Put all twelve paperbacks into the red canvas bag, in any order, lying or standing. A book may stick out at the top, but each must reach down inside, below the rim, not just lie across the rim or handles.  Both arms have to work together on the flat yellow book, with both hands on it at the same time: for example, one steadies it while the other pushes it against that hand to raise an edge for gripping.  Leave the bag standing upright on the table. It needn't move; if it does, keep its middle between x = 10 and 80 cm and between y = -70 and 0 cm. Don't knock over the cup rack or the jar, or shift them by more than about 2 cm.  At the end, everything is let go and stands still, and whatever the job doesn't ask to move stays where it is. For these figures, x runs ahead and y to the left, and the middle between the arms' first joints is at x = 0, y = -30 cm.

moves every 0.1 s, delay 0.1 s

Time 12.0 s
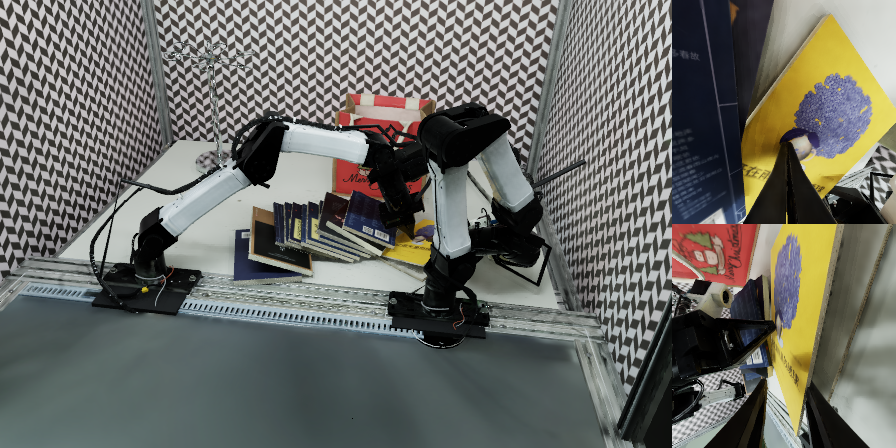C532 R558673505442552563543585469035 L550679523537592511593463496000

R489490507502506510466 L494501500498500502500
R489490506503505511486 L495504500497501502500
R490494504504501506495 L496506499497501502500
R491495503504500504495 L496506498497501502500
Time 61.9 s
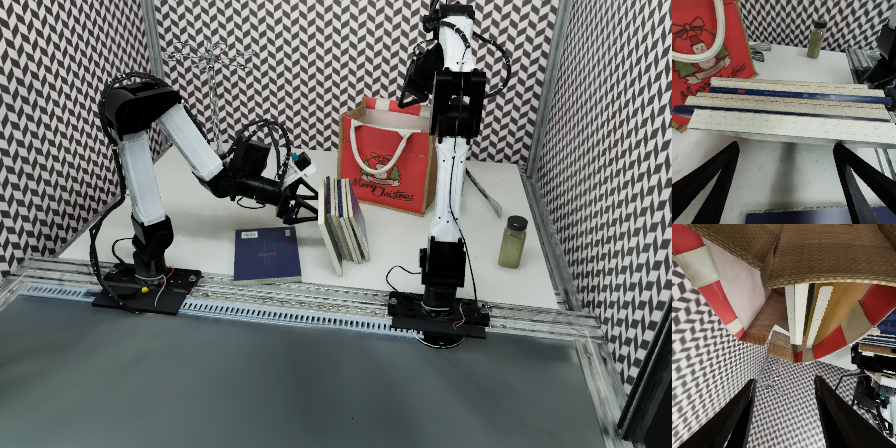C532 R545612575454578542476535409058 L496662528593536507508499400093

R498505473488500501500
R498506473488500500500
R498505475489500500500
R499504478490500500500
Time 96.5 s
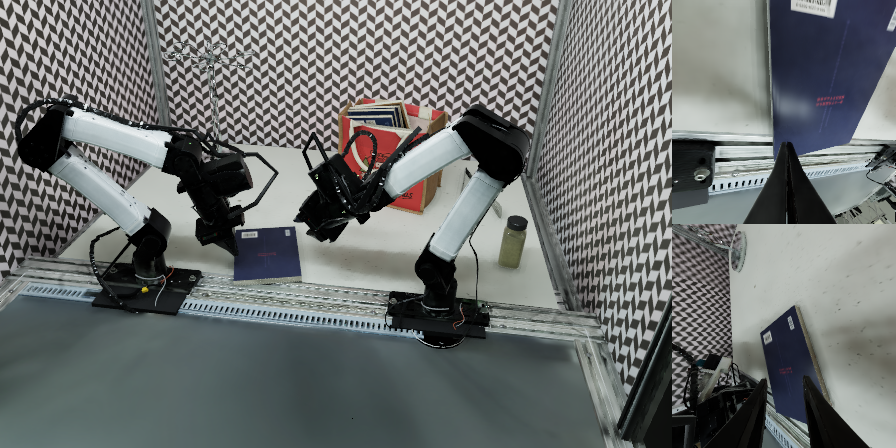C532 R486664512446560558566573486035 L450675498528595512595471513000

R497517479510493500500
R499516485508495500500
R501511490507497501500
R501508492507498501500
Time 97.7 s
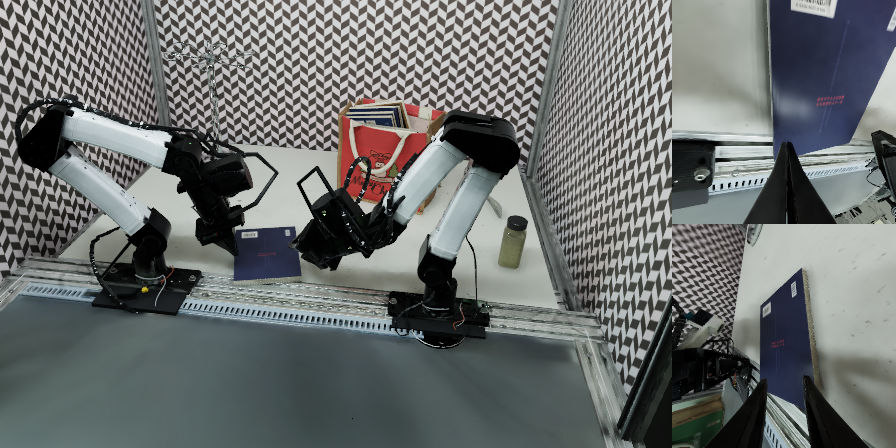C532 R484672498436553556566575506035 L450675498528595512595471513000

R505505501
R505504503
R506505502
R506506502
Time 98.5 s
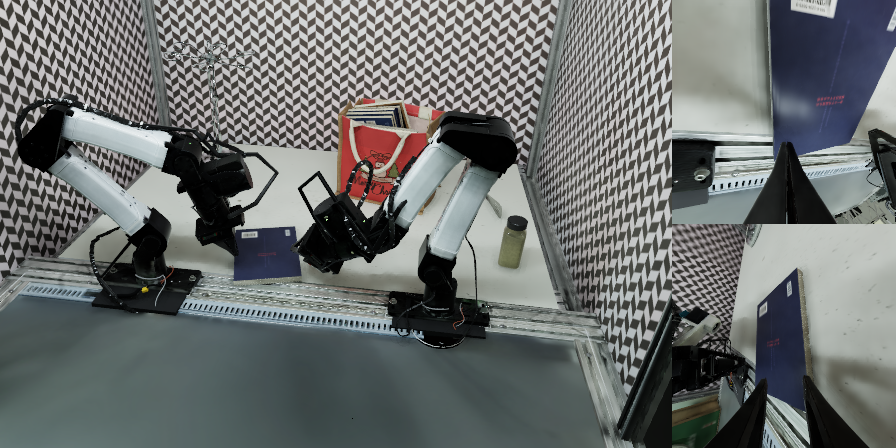C532 R485674498437552557567574506035 L450675498528595512595471513000

hold
hold
hold
R500509501 L502508502
R500517502 L504516504500502500500
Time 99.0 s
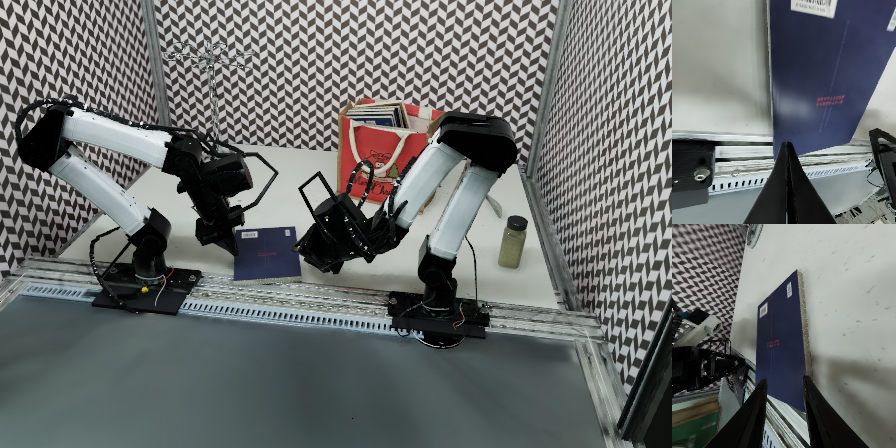C532 R485674498437552558567574507035 L450675498528595512595471513000

R500516502 L504515503
R498510502 L504514502
R493503501500499505500 L506510501500501497500
R491502501500499504500 L506511501
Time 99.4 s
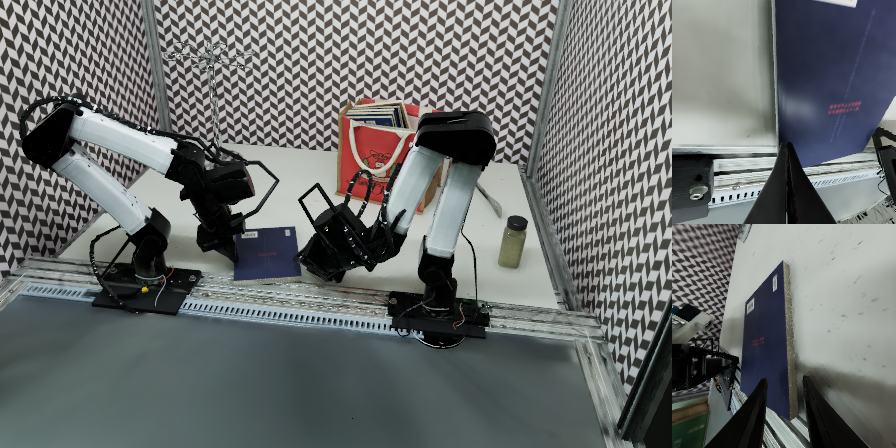C532 R486680498438553558569572507035 L450680498526596512595472511000

R490502500 L505511502
R488498500 L505506502
R487498499 L504506502
R487498499 L504506502
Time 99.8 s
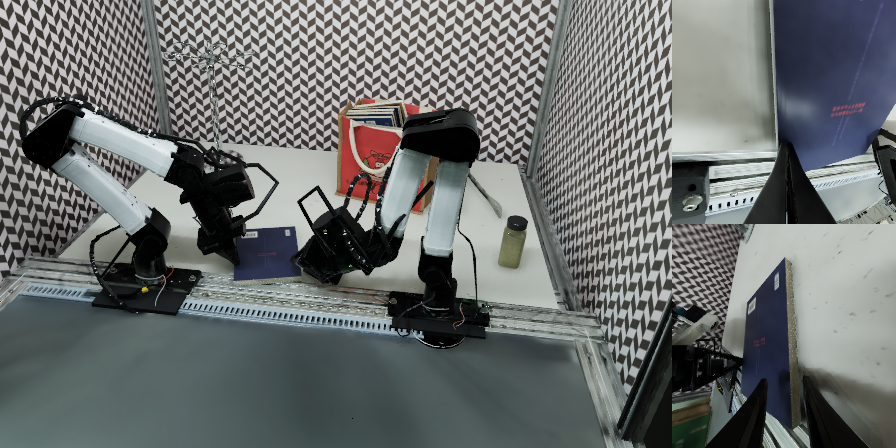C532 R484681499437552558568573507034 L450681498527596511595472511000

R487498499 L504506502
R487498499 L504506502
R489499499 L504506502
R489499499 L504506502
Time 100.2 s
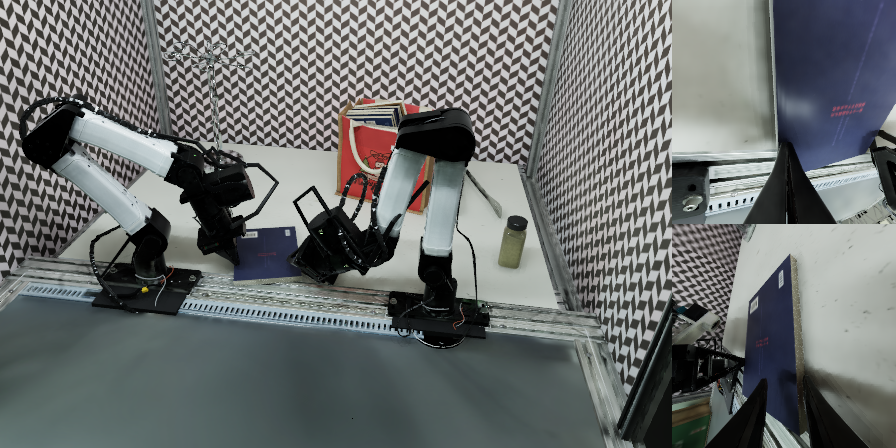C532 R482681499437552559568573508034 L450681498527596511595472511000

R489499499 L504506502
R489499498497499501500 L504506502
R489499498497499501500 L504506502
R489499499497499501500 L504506502
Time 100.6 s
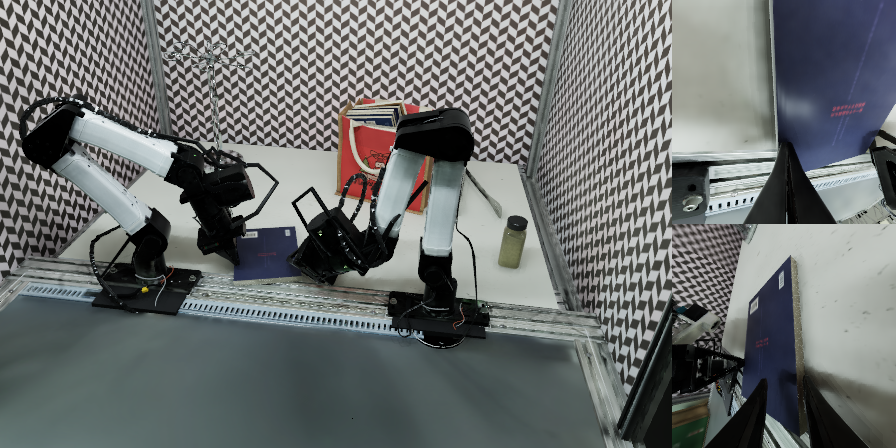C532 R482681499438551559568573508034 L450681498527596511595472511000

R489499498497499502500 L504506502
R489499498497499502500 L504506502
R489499498497499502500 L504506502
R489499498497498502500 L504506502
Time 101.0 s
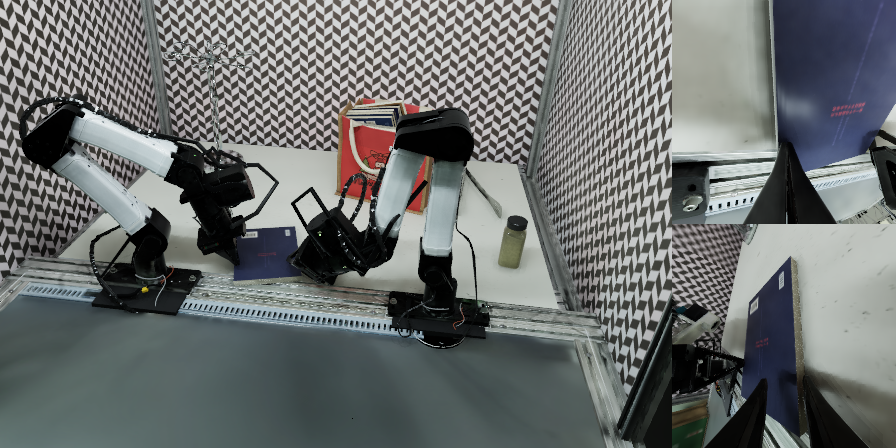C532 R482681499438551560568572508034 L450681498527596511595472511000

R489499498497498502500 L504506502
R489499498497498502500 L504506502
R489499498497498502500 L504506502
R489499498497498502500 L504506502
R488495499496497504500 L502507501
R487491499496496506500 L500508500
R487487498495495511500 L499507500
R487482498495496517500 L499506500
R487476498495496522500 L498505500
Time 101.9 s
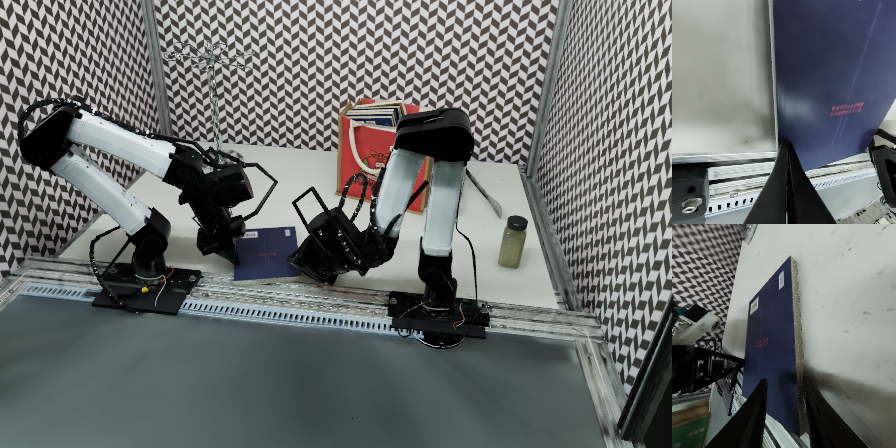C532 R482681499436551558566575508034 L450681498529595512595470511000

R486471497495497526500 L498505500
R483467497495497526500 L498504500
R480464497496497526500 L497503500
R475464497497497522500 L496502500
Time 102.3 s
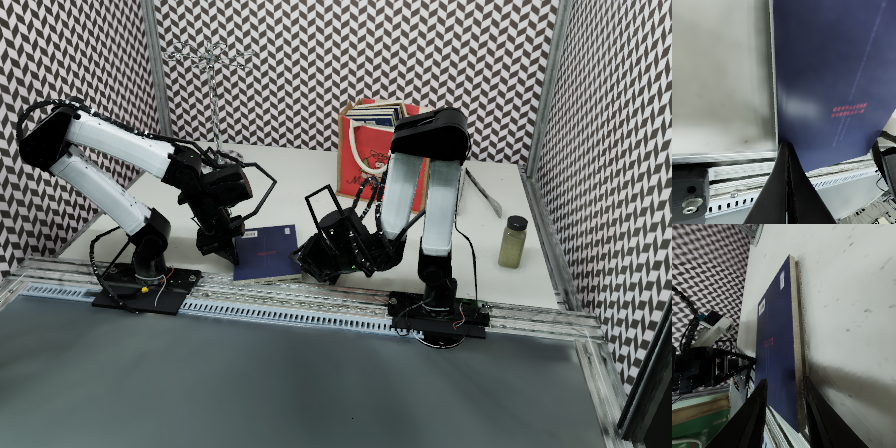C532 R483678498430544557557582506034 L450681498529595512595470511000

R471465496497497519500 L496501500
R472468497498497516500 L496502500
R471473497501502513500 L495502499
R473478497503506511500 L495501499
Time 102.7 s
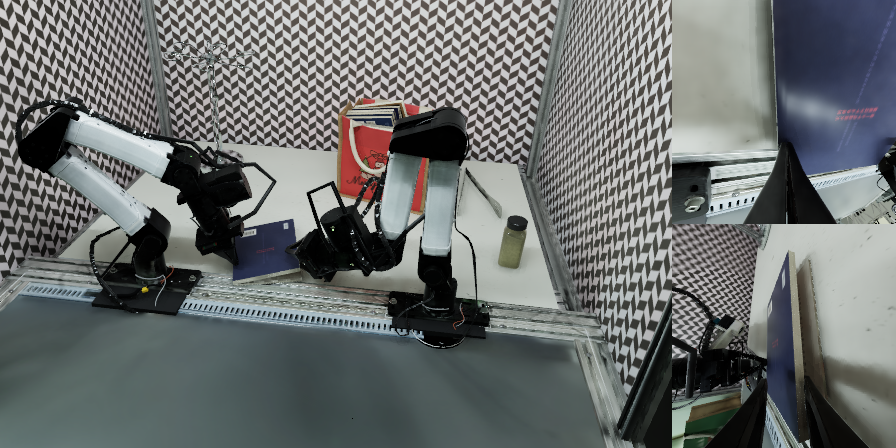C532 R480675499428539557551586505034 L450681498529595512595470511000

R475483497505509509500 L495501500
R479486500505511508500 L496501500
R482486503505513508500 L496501500
R483486504505513508500 L497502500
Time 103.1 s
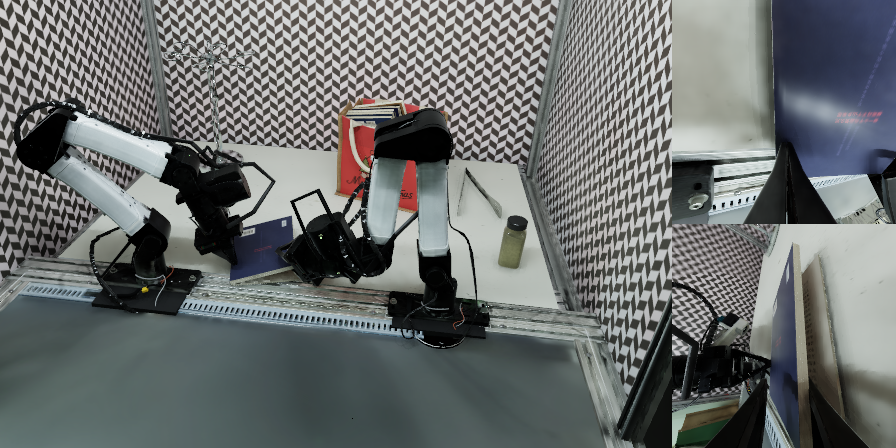C532 R476675497432535564551586507034 L449681498529595512595470511000

R484486503504511508500 L497502500
R487487502502508508466 L497502500
R489487502501504508466 L498502500
R489488500500502508486 L499502500
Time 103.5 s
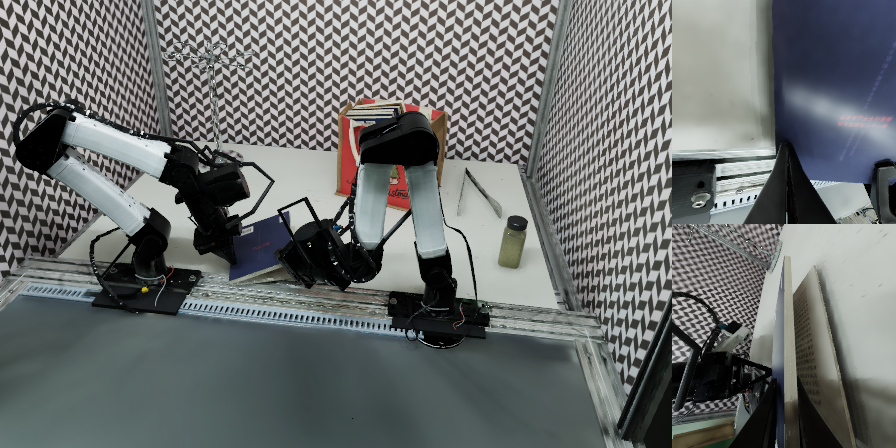C532 R472671498437527573545589506010 L448680498529595512595470511000

R496501500500500498491 L502502500
R497501500500500498491 L502502500
R496501500500500498491 L502502500
R498501500 L502502501
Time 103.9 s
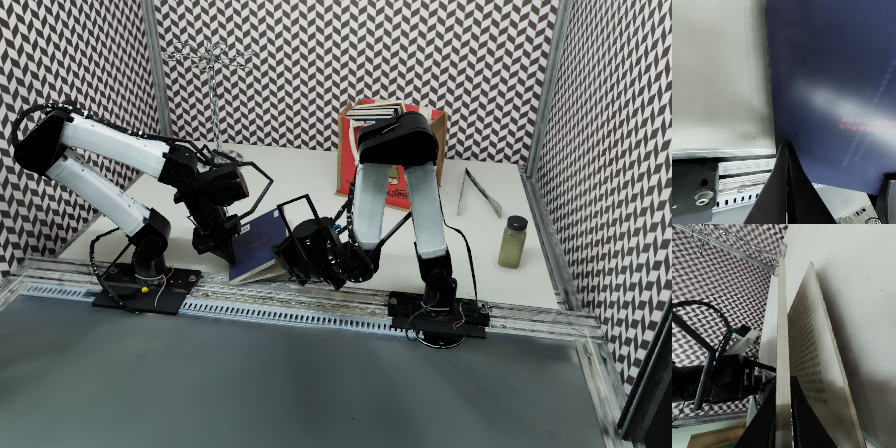C532 R472671498437527573545589506010 L448681498529595512595470511000

L502502501
L502502500
L502502500
L502502500
L502502501
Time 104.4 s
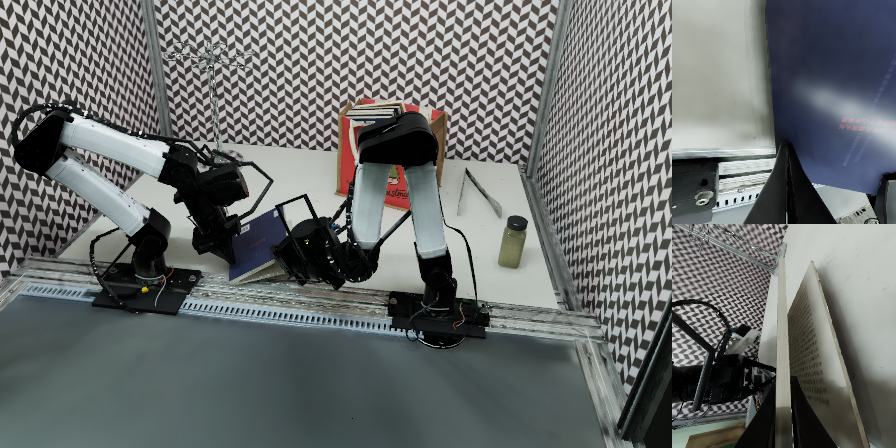C532 R471671498438527573545589506010 L448681498529595512595470511000

L502502501
L502502500
L502502500
L502502500
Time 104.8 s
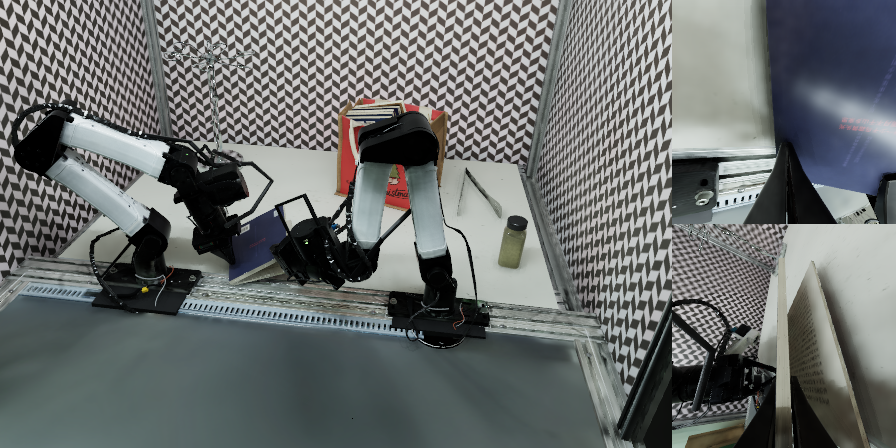C532 R471671498438527573546589506010 L448681498529595512595470511000

L502502501
L502502501
L502502500
L501489508
L500476515
L500474515
L493474520500503501540
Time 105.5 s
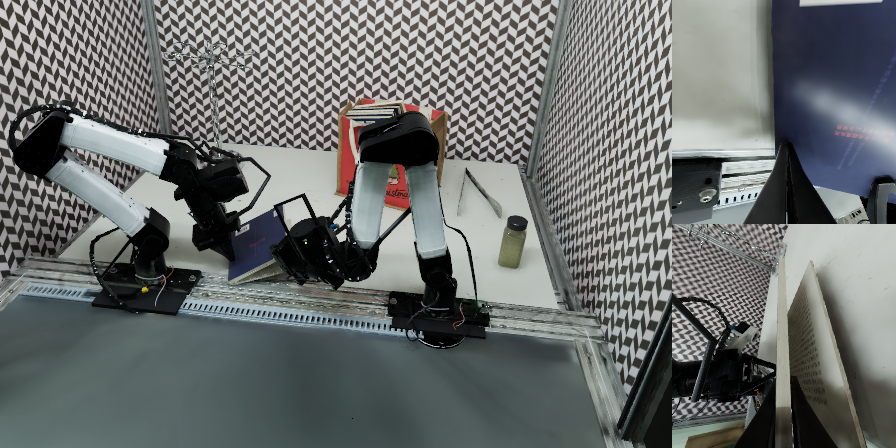C532 R471671498438528574546589505010 L448678501528595512594471515000

L484481525498505503540
L476483532497504505535
L484485519498508503511
R508490501 L485482515499511501506
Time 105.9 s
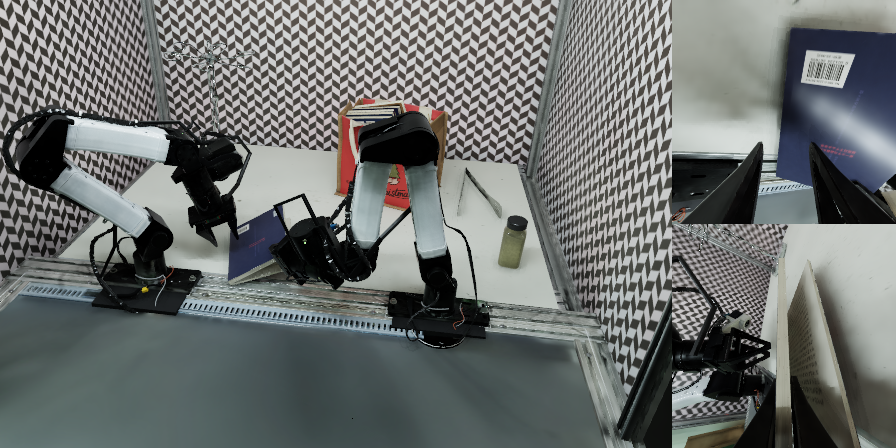C532 R471671498438528574546589505010 L443674511524596513594473521047

R515479502 L481481517499511500500
R521469502 L475478526499508499500
R515472503500500503491 L484481517500509498500
R510466512500504509491 L485482512501512497500
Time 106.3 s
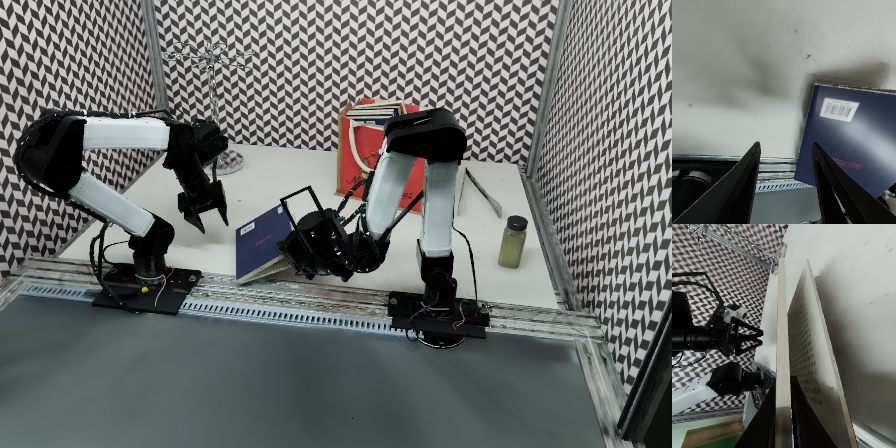C532 R476667497437530572549587506010 L435670519523597511594475522050

R509465519499508512491 L484481511502511496500
R511456524498510517491 L477476518504507495500
R507457520498509518491 L485479514504508495500
R506454519498508519491 L495484506503510496500
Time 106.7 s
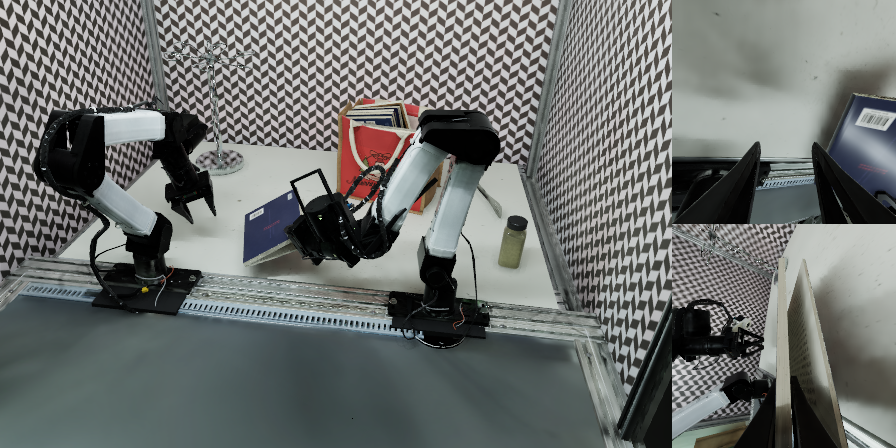C532 R480660502440529575547588503010 L427667525525596512594473521050

R506452519497507519491 L503489499502510497500
R507443523497507522491 L505490499501507498500
R503446518498506522491 L504490501502504498500
R502444517499504522491 L504490502502503498500
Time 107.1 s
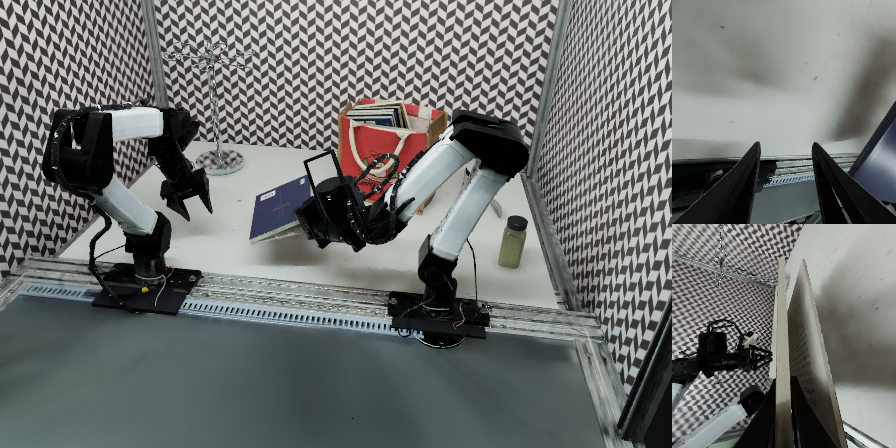C532 R484652508443526578539592498010 L426666525527596510595472515050

R503445517499503520491 L503489502502502498500
R507438521499503522491 L503491502502502498500
R504441517500503521491 L502495500
R503440515501500520491 L501498499
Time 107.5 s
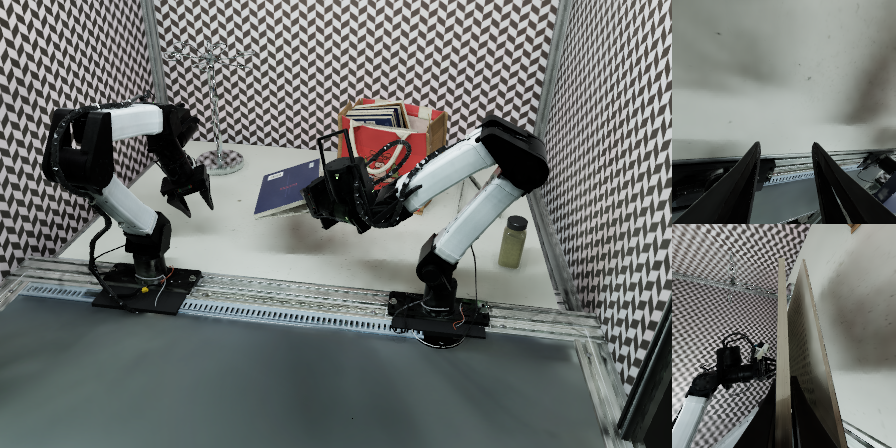C532 R488643514445523580531595495010 L427664525529595510595470513050

R504440515502499518491
R508434518503498518491
R506437514504499518491
R505434511505496516491
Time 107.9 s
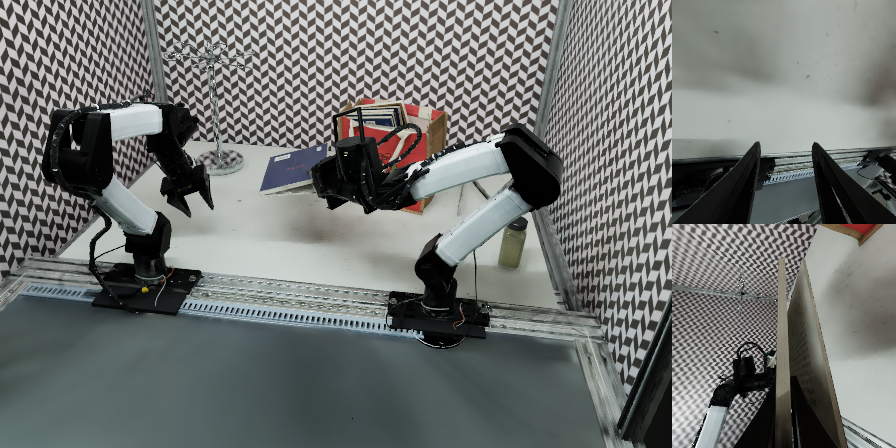C532 R493632520445520581525597492010 L427664525529595510595470512050

R506434511506495514491
R510428513507494514491
R508432510509496514491
R507431507508495515491
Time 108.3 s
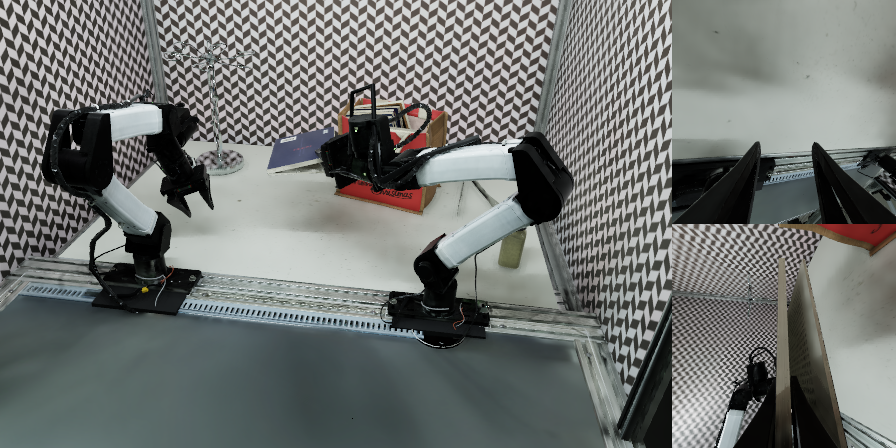C532 R496625524443520580523597492010 L427664525529595510595470512050

R508430508507494515491
R512425511506495517491
R510428509507496517491
R509428507505496519491
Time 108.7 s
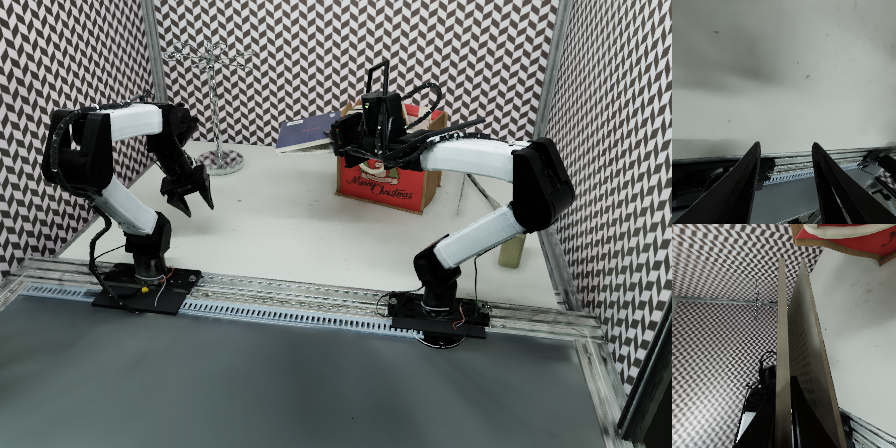C532 R501616529442520579520597490010 L427664525529595510595470512050

R510429508502496520491
R514426513499498522491
R511432511501499520491
R512436511500499519491
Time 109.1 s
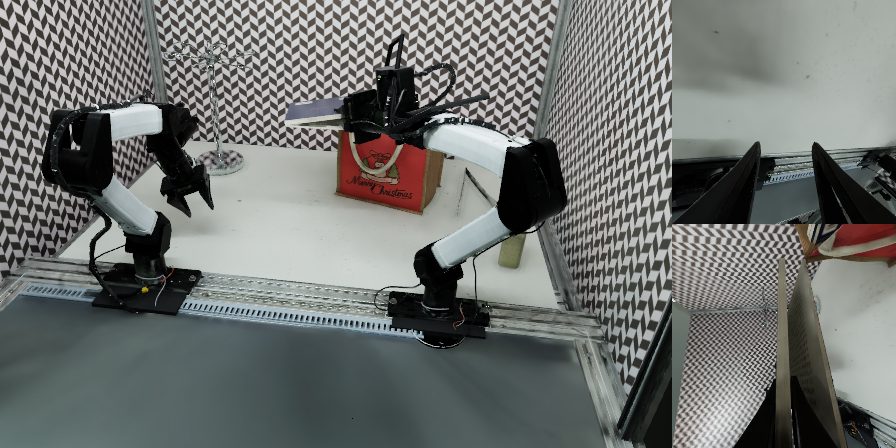C532 R506605534442520579511598483010 L427664525529595510595470512050

R514440512498499518491
R519437517496500518491
R514441512500501516491
R514443511501500515491
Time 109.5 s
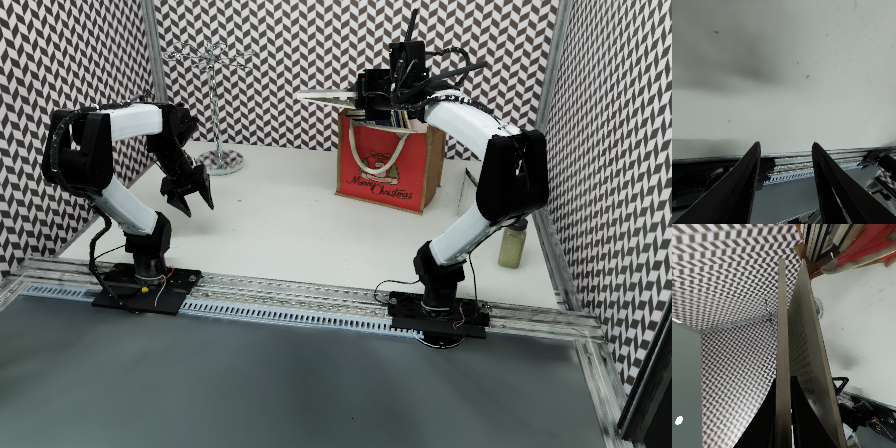C532 R513597541444525579501596471010 L427664525529595510595470512050

R516446512499500514491
R522445520497502514491
R518448516501502512491
R516451513501500512491
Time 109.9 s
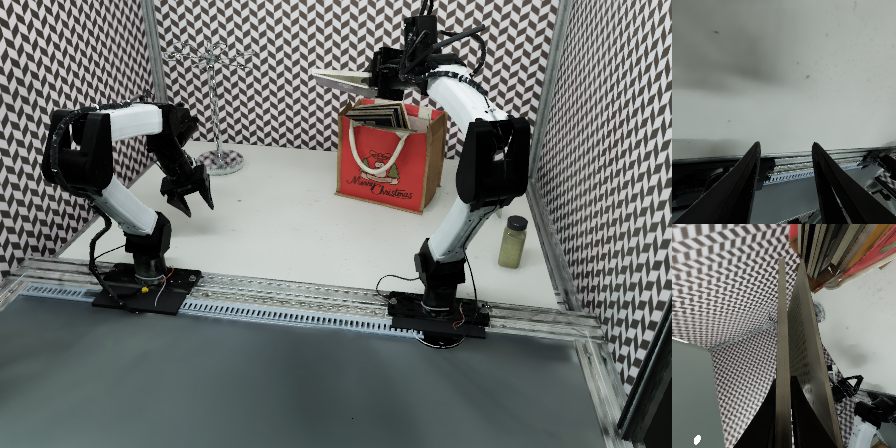C532 R521590548447530579492591460010 L427664525529595510595470512050

R517454514499499512491
R522451521497500513491
R517455517501500511491
R515461515500498511491
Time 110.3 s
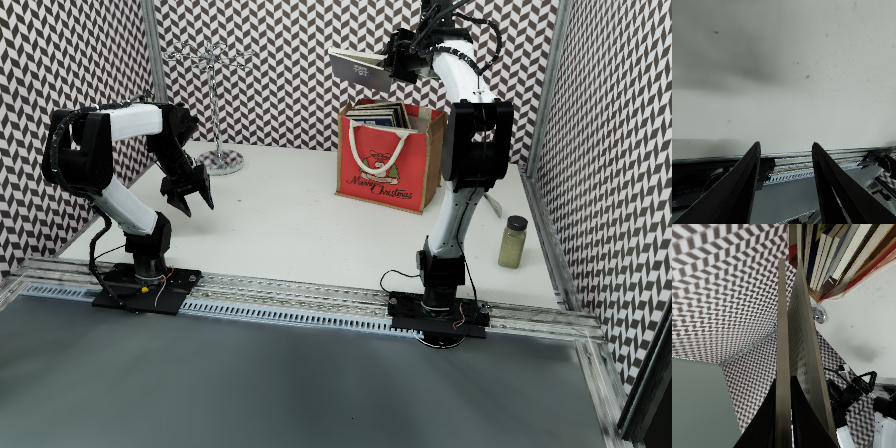C532 R530584555448535578483585450010 L427664525529595511595470512050

R517466516499498511491
R521464522497498512491
R517467518501499510491
R516474516499498510491
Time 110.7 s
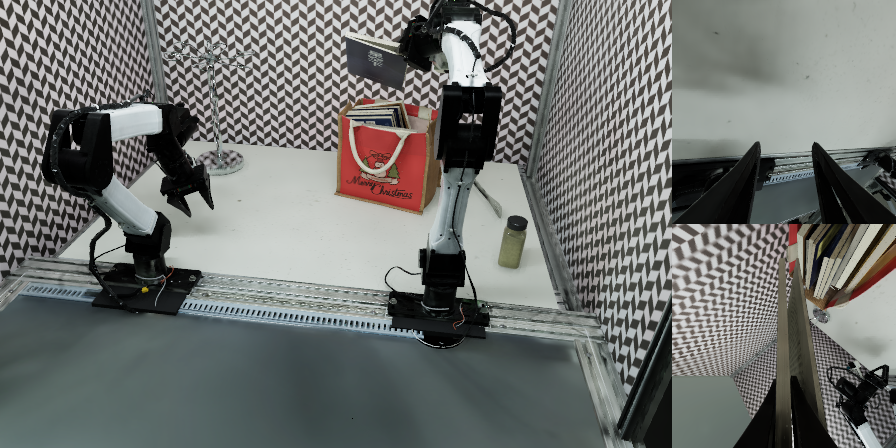C532 R540581564448540576473576441010 L427664525529595511595470512050

R517480515498498510491
R520480520497498510491
R518482517499499508491
R514486513500498508491
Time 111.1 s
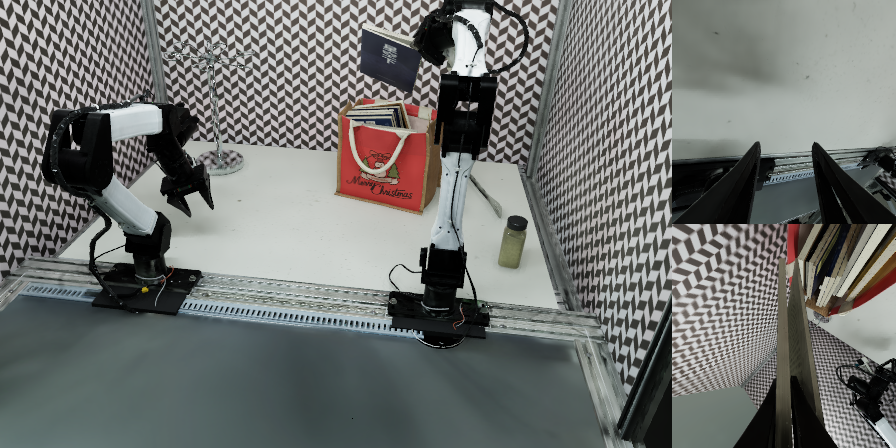C532 R548582571448545573466567434010 L427664525529595511595470512050

R509487508501498508491
R507484508503498508491
R507482509504498507491
R505481508505498506491
